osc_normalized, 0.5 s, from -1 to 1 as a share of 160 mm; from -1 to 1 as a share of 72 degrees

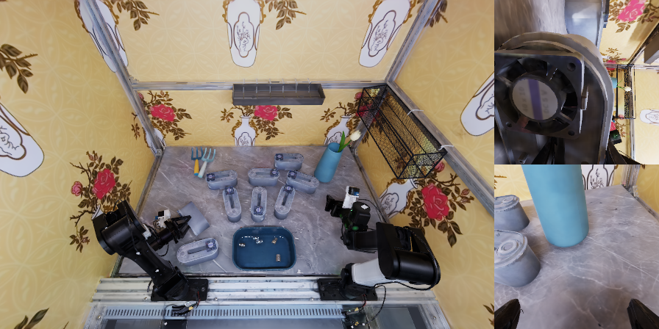R 337 -351 80, 93 -7 -36, -12 -98 -12, 92. L 254 312 50, 67 -73 -12, 9 -7 99, 39. Camera -135 48 886, 64 1 -76, 0 -100 -1

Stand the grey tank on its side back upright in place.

[0.000, 0.000, 0.000, 0.000, 0.000, 0.000, -1.00, -0.043, 0.157, 0.018, 0.005, 0.001, 0.096, 0.13]
